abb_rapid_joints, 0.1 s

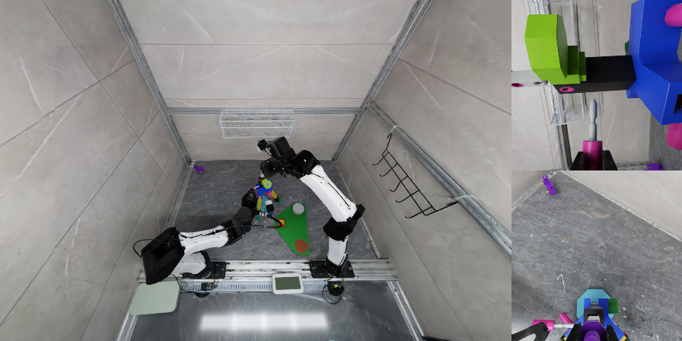R joints 45 111 136 -70 5 5, 357 22 368, 56 43 -71, 60 -80 0, 19. L joints -56 73 30 40 -46 92, 299 79 250, 98 -17 -5, -4 8 -100, 13. Camera -122 65 910, 65 -1 -76, -1 -100 0
T_ROB_R: MoveAbsJ [44.6,111.3,136.3,-70.4,5.2,5.2], vmax, fine, tool0;
T_ROB_R: g_MoveTo 19.2;
T_ROB_L: MoveAbsJ [-56.2,73.4,29.9,40.0,-46.3,92.0], vmax, fine, tool0;
T_ROB_L: g_MoveTo 13.0;

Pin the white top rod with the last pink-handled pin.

T_ROB_R: g_MoveTo 0.0;
T_ROB_L: MoveAbsJ [-55.3,74.5,32.1,43.3,-46.9,92.3], vmax, fine, tool0;
T_ROB_L: g_MoveTo 0.0;
